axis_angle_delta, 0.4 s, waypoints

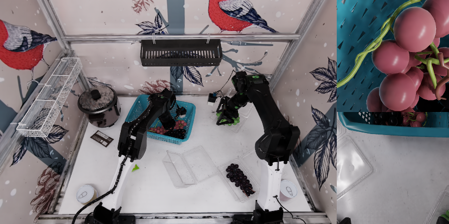R 413 -177 200, 1 47 -88, 98 -19 -8, 75. L 473 54 34, 7 -23 -97, -91 -42 3, 30. Camera -118 61 885, 64 0 -77, -1 -100 -1

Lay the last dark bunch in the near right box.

right position: 0.0 0.0 0.0; rotation: -0.43 -0.89 0.12 0.6; gripper: 7.5
left position: 0.0 0.0 8.0; rotation: -0.47 -0.81 -0.33 6.0; gripper: 0.3
